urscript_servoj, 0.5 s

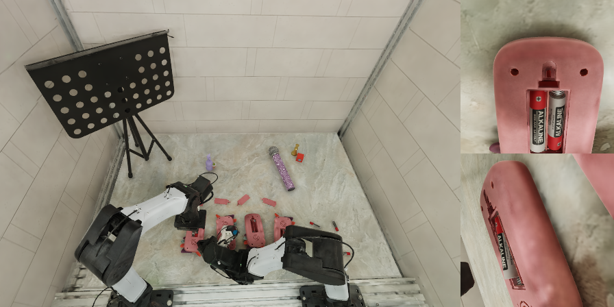R joints 75 115 48 30 23 108, 179 127 32, 56 61 -56, -39 -41 -83, 0. L joints -33 94 57 -53 -1 -29, 228 156 60, 0 -1 -100, -7 -100 1, 0. Camera -106 53 902, 63 -4 -78, -3 -100 3
servoj([1.3122, 2.0109, 0.8343, 0.5179, 0.4017, 1.8891]) # right
rq_move(255) # right
servoj([-0.5715, 1.6412, 0.9977, -0.9196, -0.0097, -0.5138]) # left
rq_move(255) # left

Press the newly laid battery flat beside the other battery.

servoj([1.3132, 2.0138, 0.8351, 0.4915, 0.4010, 1.8911]) # right
servoj([-0.5750, 1.6561, 0.9560, -0.8671, -0.0036, -0.5194]) # left
